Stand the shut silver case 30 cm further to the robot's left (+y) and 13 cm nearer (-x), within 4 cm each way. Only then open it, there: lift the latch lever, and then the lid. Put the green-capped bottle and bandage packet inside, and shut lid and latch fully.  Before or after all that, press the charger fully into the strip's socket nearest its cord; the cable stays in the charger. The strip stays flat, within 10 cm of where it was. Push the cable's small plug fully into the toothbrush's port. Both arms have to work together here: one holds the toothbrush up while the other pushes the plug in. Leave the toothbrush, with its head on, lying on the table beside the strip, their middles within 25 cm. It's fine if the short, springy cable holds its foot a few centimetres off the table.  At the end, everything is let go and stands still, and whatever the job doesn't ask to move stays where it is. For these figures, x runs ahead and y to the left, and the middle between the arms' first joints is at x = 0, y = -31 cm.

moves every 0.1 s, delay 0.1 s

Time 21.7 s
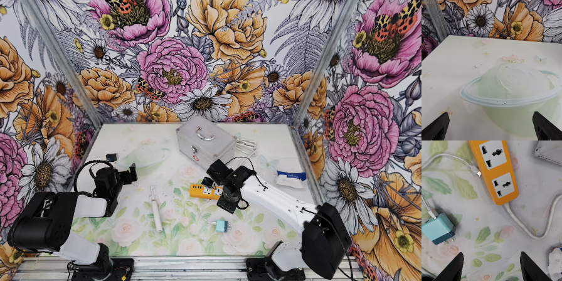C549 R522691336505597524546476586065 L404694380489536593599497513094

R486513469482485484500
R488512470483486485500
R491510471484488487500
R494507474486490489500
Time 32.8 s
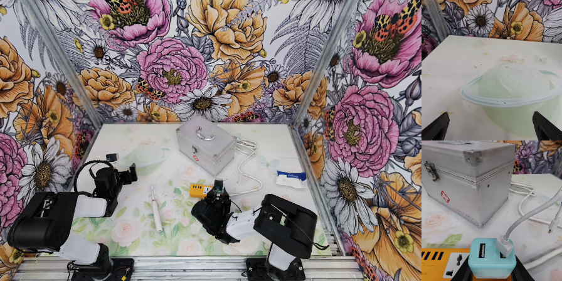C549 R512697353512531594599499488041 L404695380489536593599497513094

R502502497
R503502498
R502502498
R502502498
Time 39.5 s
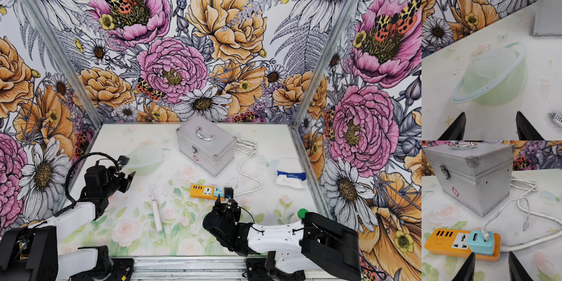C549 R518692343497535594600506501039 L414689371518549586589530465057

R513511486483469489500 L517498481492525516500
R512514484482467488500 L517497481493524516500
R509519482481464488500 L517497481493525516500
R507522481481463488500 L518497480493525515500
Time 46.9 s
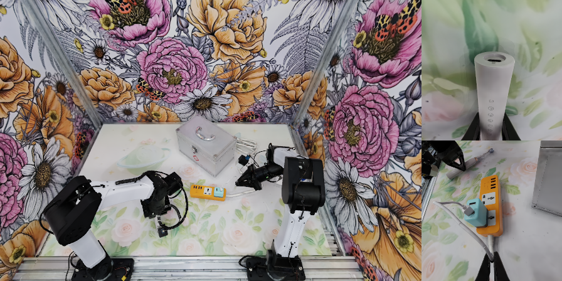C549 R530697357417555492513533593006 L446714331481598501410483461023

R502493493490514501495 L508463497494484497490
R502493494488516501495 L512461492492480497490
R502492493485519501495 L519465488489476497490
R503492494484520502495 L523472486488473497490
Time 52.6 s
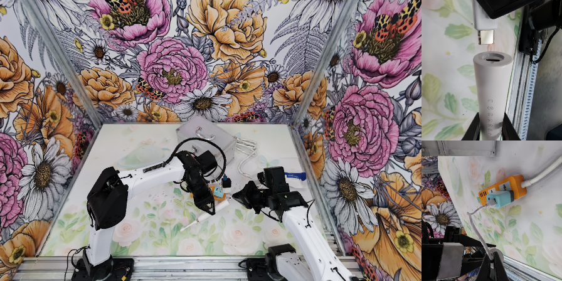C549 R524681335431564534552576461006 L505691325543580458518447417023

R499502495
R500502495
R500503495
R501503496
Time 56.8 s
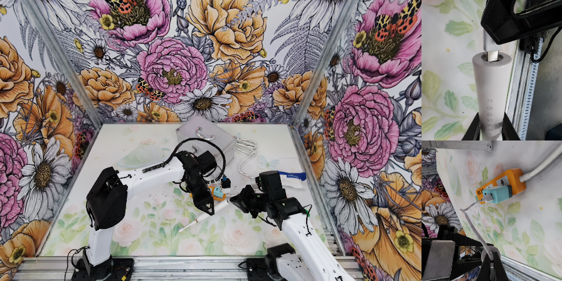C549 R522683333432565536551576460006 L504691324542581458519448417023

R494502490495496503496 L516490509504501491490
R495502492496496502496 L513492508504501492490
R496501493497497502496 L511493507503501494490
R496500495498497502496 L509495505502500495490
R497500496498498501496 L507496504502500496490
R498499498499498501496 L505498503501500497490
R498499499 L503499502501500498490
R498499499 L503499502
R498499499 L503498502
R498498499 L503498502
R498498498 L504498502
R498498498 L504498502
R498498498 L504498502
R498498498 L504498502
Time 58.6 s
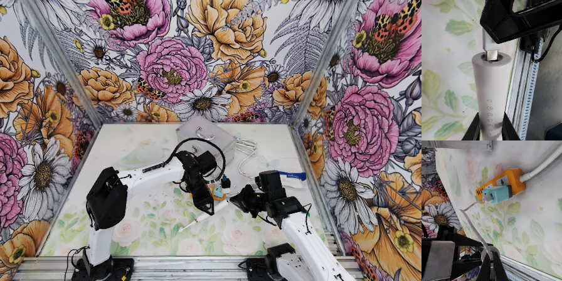C549 R521683333432565535552576460006 L504691324542581459519448417023

R499499498 L503499502
R498499498 L503498501
R498499498 L502499501
R498499498 L502499501
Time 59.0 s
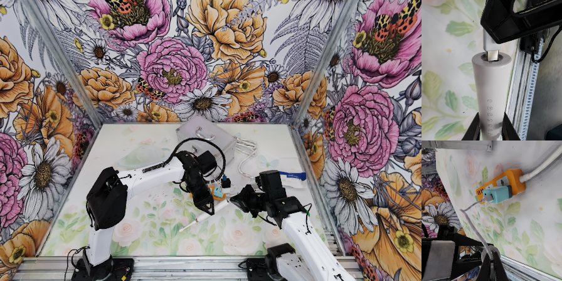C549 R522683333432565535552576460006 L505691325542581459519448417023

R498499498 L502499501
R498499498 L502499500
R498499498 L502499500
R498499498 L502499501
R498499499 L502499501
R498499499 L502499501
R498499499 L502499500
R498499499 L502499501
R495502495498499501496 L507496504502500496490
R491504491496497502496 L511493508503500494490
R490506488495496502496 L517490511505500491490
R491507486494496503496 L520488514507500489490
R492506487494496503496 L522488515507500488490
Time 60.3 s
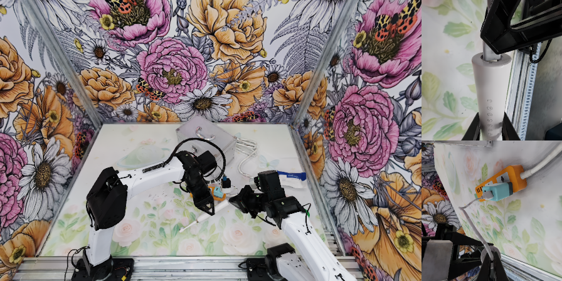C549 R521683332432565533552575460005 L505691324543580458518447417023

R492506488494496503496 L521488515507500488490
R492506488494496503496 L522488515507500488490
R494505491495497503496 L517490512506500491490
R495504493496498502496 L514493510505500493490
R496504495497499502496 L511494508504500494490
R497503496498499502496 L509496507504500496490
R497503497 L509496507504500496490
R497502499499500501496 L506497506503500497490
R498501500 L504499505502500499490
R499501502501501500496 L502500503501500500490
R499501502 L501501502
R499501502 L501500503
R500501502 L501500503
R500501502 L502500503
R500500502 L502500502
R500501502 L502500502
R500501502 L501500503
R500501502 L501500503
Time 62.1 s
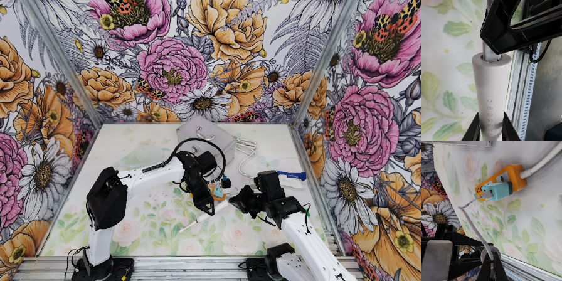C549 R520683332432565533552575459005 L505691324542580458518447417023

R500501502 L502500503
R500501502 L502501502
R500501502 L502500502
R500501502 L501501503
R500501502 L501500503
R500501502 L502500503
R500500502500500500520 L502500502
R500500501500500500520 L502500502
R501501501500500500515
R504504501
R514494496
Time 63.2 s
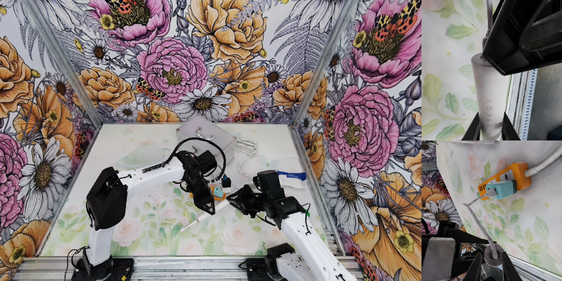C549 R519682332430564533551576461024 L505691325543580459517448416023

R524485491
R534477491503498495500 L498501499
R540474494508495492500 L492506495497500505490
R534480497509493490500 L486510490495500508490
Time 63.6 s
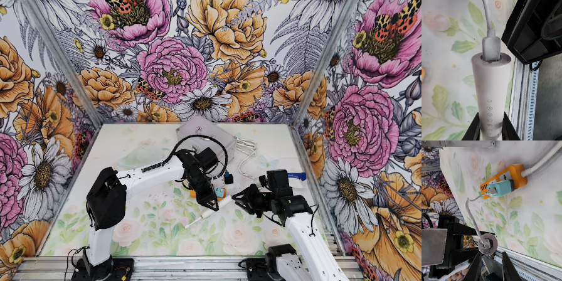C549 R526677331430562534549578461024 L509688327548579462514450414023

R534484499512489488500 L484516492500497513490
R534487502514486486500 L485521494505494517490
R530490503512489487500 L486520497507494517490
R524487507515487486500 L488519500511492518490
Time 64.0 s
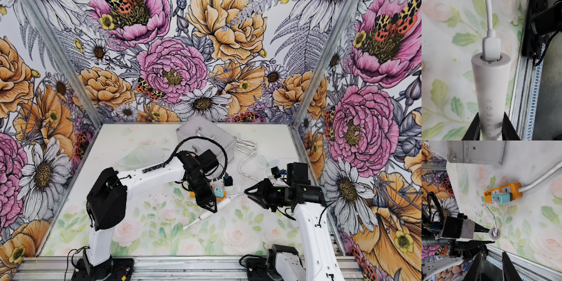C549 R536670334432563537556578473024 L507691326543583464519452414023

R519486510517485485500 L488518504515490519490
R511484523520485484500 L487521507518488521490
R502485532522485483500 L486521508520487521490
R491489536521487483500 L486518511519487520490
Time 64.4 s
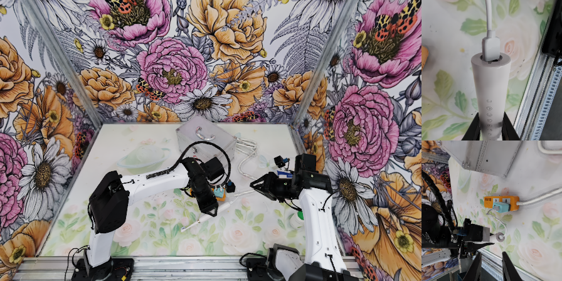C549 R539666339432563537566575494024 L506696325532592476530467410023

R488491541520490483500 L485517513519487519490
R492493542518495484500 L486515513517488517490
R493493546518498485500 L486516513517488517490
R493492549519499485500 L487518512516489518490
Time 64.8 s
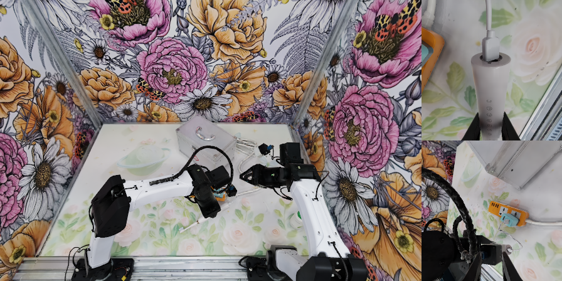C549 R531664347430563535571568519024 L505699326520598493540485410023

R493491548518499485500 L487520511515489517490
R493491550519499485500 L487522511513491516490
R492491551520499485500 L486521510511492513490
R493493548520499486500 L487519509509493511490
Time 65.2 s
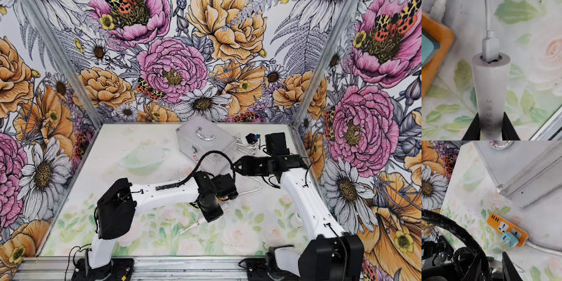C549 R523663357432563537573559534024 L505703327510599505547499411023

R492494550521499486505 L489519508507495509490
R492495552522498486505 L489522506506496508490
R492495550521499486500 L488524504504497508490
R491497551522498486500 L487521503504497508490
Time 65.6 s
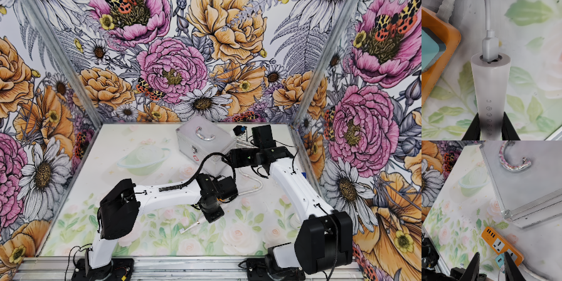C549 R515663368433563539573548548029 L505706328508599509549504413023

R490498552523498486500 L488517503503497508490
R492499551522498487500 L489513503503498507490
R491501552522498487500 L488512502503498507528
R490501553523498487500 L488512502503498507528
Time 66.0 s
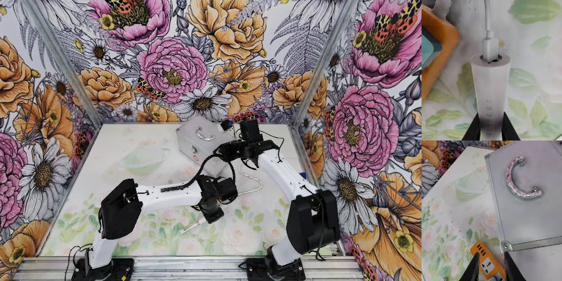C549 R508666378434562542571535561029 L505707329507599510550505413027

R490500552523498488500 L488512502503498507519
R489501552523497488500 L488499500502498507500
R490501553523497487500 L490484498501499505500
R490500552523498488500 L493473496501499503500
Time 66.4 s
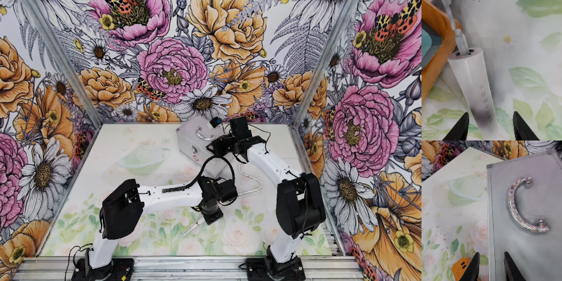C549 R500669389434561544567520572029 L503709329503599512550508414050

R498497541518501490500 L488462499503498499500
R506495529513504492500 L480455500505497495500
R512492523510506494500 L475453502506497493500
R513492521509506495500 L467457504508496491500
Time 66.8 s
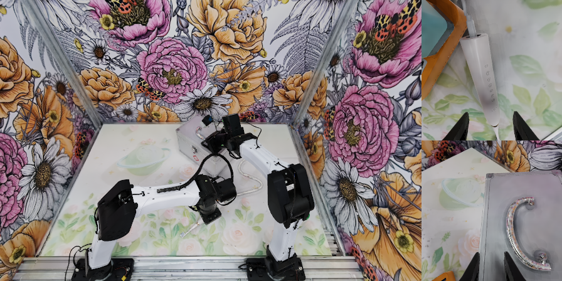C549 R496671395434559546562509578029 L499702328502599513551510414050

R513493520507507495500 L463466508510495489500
R513494519507507495500 L457473512511494488500
R512496517505507496500 L471477514510495489500
R510500512503505497500 L476475516511496487500
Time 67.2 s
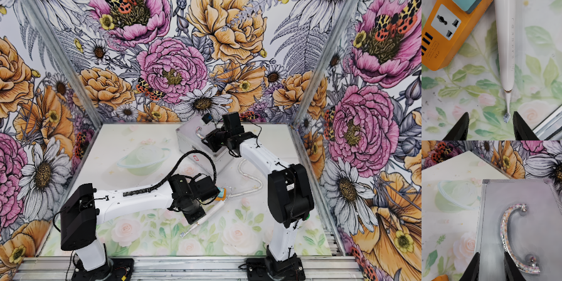C549 R496669398436558550564504577029 L486695327508598519555512417050

R507503507501503498500 L476475516512497486500
R505502504 L465475515513496486500
R503500502 L474475514511497488500
L475475515512498487500
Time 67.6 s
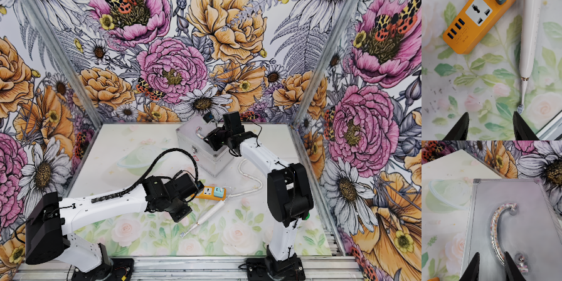C549 R498670400439558553566501575029 L475690329517595528561512422050

L473477515512498487500
L463479514513497487500
L474478511511498488500
L477479511512499487481
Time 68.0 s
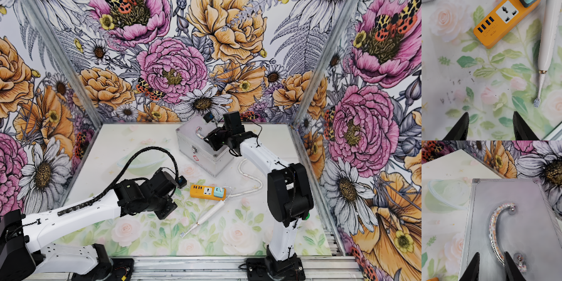C549 R498670400439558554566501575029 L464686332524589538567513427050

L474482511512500487481
L465484511513499486490
L475482509511500488500
L478483509512501488500
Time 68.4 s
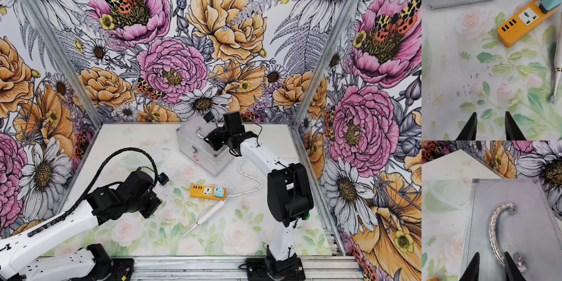C549 R498670400439558554566501575029 L452683335530583547573512432031

L476485510513502487500
L466488510514500486500
L477485508513503488500
L481485507514505488500
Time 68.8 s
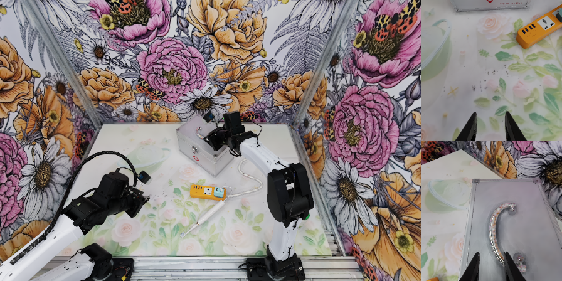C549 R498669400439558554566501575029 L439683337534575556579509439031

L480487508514505488500
L470489508516503487500
L482486506515506489500
L485485506517508489500
